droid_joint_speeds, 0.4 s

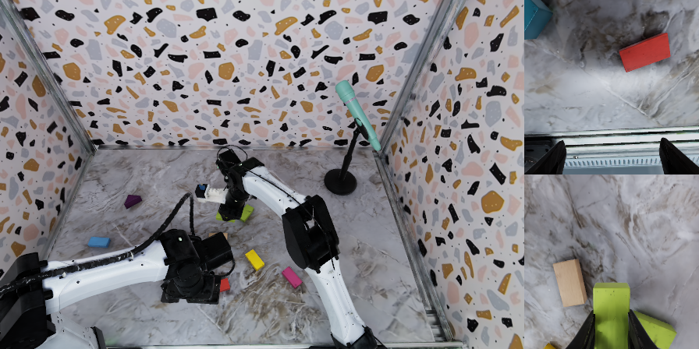R joints 35 135 117 -59 -14 -43, 399 17 68, 4 32 -95, 98 -19 -2, 29. L joints -60 89 65 -67 0 -58, 132 78 106, -1 1 -100, -4 -100 -1, 82. Camera -129 -63 897, 64 -3 -77, -2 -100 3

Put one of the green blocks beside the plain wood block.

[0.27, 0.19, 0.33, -0.13, 0.00, 0.02, 0.77, -0.11, -0.05, -0.19, 0.14, 0.00, -0.11, 0.11]
